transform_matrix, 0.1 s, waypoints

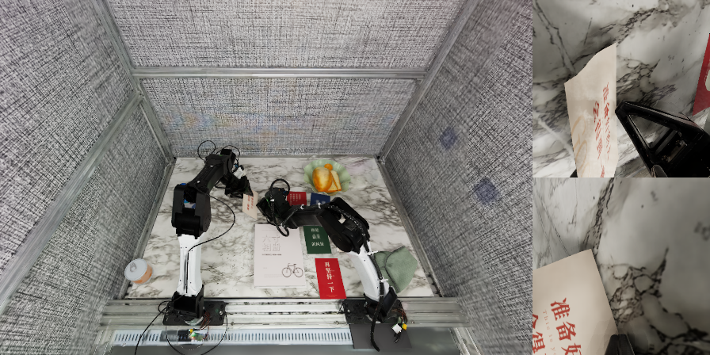R 433 92 11, 59 55 -60, -32 -52 -79, 0. L 439 144 80, -1 -51 -86, -2 -86 51, 40. Camera -128 68 889, 64 -1 -77, -1 -100 0
right matrix: 0.743 -0.317 0.590 0.433 -0.656 -0.522 0.545 0.092 0.135 -0.792 -0.595 0.011; gripper: 0.000
left matrix: 1.000 -0.021 -0.010 0.439 -0.023 -0.860 -0.510 0.144 0.002 0.510 -0.860 0.080; gripper: 0.040

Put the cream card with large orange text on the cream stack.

right matrix: 0.748 -0.338 0.571 0.430 -0.650 -0.544 0.530 0.092 0.132 -0.768 -0.627 0.003
left matrix: 0.999 0.010 -0.031 0.435 -0.007 -0.868 -0.497 0.139 -0.031 0.497 -0.867 0.082
